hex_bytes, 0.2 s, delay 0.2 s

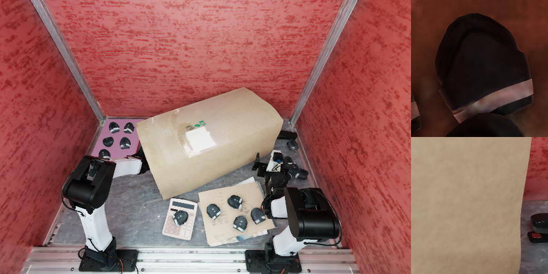R 289 736 497, 13 5 99, 99 2 -13, 91. L -130 841 519, 68 65 34, 46 -2 -89, 55. Camera 878, 1 77 64, 100 -1 0

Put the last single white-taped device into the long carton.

8008008008008008000008027FB80180A8057F13E9
